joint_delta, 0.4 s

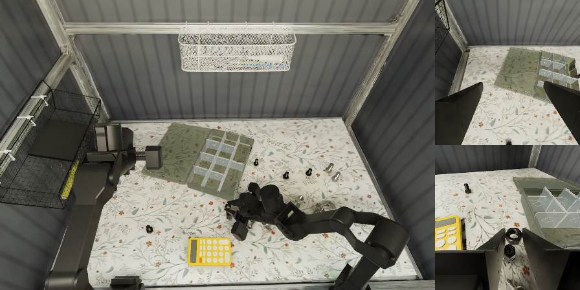R joints 42 99 33 38 -19 -14, 273 18 77, 40 80 -44, 91 -42 7, 21. L joints -1 69 74 -45 0 0, 349 297 292, 76 -2 -65, -2 -100 1, 86. Camera -116 66 887, 63 -1 -77, -2 -100 0

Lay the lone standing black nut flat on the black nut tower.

R491489468543482544496
